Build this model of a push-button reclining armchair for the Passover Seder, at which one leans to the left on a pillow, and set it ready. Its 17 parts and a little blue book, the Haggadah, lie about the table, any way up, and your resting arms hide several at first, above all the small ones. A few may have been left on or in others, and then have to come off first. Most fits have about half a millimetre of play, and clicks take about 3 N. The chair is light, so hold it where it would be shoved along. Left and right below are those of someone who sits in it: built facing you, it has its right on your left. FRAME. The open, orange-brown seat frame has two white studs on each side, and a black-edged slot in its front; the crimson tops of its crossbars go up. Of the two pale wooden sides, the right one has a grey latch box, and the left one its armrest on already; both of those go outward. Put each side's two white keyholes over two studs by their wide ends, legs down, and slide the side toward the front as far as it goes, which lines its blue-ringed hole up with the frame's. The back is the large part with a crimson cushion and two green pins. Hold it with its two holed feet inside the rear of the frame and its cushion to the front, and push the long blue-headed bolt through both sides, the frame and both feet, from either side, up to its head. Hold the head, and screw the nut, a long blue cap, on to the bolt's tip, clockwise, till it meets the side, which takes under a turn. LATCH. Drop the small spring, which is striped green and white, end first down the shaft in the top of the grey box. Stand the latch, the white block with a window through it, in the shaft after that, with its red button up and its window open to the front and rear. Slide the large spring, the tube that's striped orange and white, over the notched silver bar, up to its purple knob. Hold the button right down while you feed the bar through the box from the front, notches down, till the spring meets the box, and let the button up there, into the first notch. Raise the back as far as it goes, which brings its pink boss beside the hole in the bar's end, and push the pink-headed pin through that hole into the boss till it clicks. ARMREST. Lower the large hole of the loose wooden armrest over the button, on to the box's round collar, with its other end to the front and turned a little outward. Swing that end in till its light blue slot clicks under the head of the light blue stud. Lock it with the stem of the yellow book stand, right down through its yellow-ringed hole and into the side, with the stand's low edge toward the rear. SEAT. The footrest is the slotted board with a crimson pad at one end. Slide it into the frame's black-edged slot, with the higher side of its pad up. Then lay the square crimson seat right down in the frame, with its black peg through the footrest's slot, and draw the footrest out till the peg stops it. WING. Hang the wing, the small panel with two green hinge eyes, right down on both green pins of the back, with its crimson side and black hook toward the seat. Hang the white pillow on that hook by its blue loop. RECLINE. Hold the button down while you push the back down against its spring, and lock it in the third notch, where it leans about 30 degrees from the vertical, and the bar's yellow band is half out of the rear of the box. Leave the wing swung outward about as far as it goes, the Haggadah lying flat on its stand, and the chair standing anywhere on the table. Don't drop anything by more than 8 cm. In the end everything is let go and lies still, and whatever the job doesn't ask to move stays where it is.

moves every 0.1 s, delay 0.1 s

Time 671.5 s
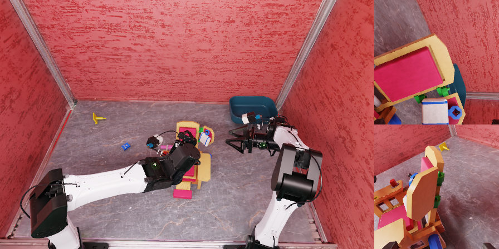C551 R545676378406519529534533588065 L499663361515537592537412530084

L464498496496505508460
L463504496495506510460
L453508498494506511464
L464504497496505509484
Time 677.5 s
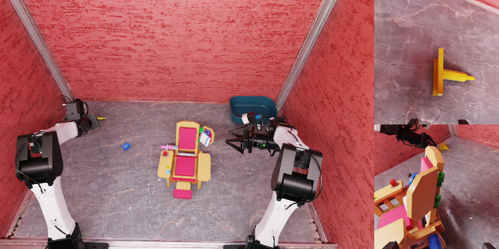C551 R545676378406519529534533588065 L388705417492570571593480530030

L501498501
hold
hold
hold
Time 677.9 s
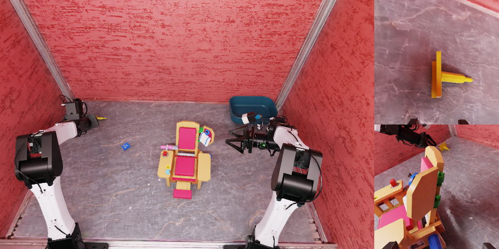C551 R545676378406519529534533588065 L388704417493569572594479528030

hold
L499506506
L499511511
L499512512
L500514511
L500511510
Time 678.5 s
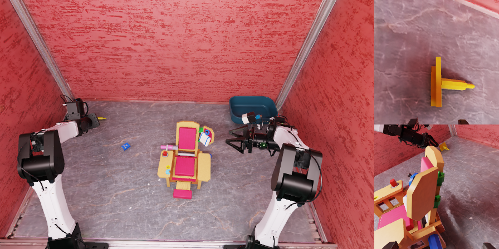C551 R545676378406519529534533588065 L388707420494569572594479528030

L500508511
L500507511
L501507508
L501507508
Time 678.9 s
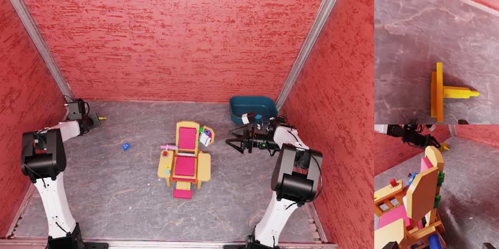C551 R545676378406519529534533588065 L388709423494569572594479528030

L501508508
L501508509
L502507506
L502505503
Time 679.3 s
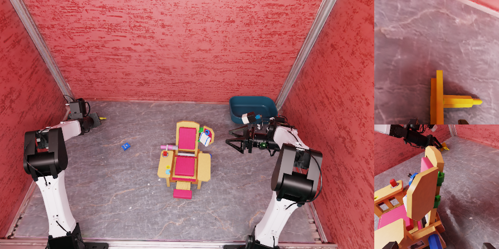C551 R545676378406519529534533588065 L387711425494569572594479528030

L503503502
L503502502
L503502502
L502502502
L502503502
L501502501
